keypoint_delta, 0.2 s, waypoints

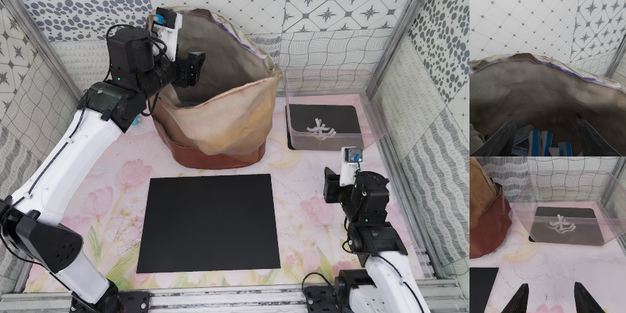R 251 670 383, -3 42 91, 100 0 4, 43. L -120 427 562, 41 25 88, 91 1 -42, 65. Camera 850, -2 84 54, 100 3 0

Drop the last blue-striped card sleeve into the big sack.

R500500500495500500504500500 L461479437507492498500492504
